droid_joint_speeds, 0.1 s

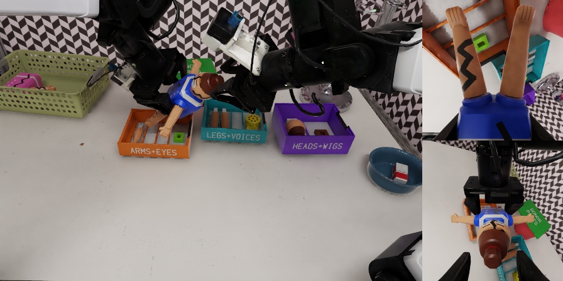R joints 32 65 51 -15 -18 -40, 286 -68 231, 54 69 -48, 83 -35 43, 51. L joints -33 109 95 -49 14 -100, 366 16 145, 22 -44 -87, 85 -35 39, 60. Camera -157 -24 480, 76 -5 -65, -4 -100 3

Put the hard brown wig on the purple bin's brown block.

[0.02, 0.00, 0.02, -0.02, 0.02, 0.01, 0.45, 0.00, 0.00, 0.00, 0.00, 0.00, 0.00, 0.80]
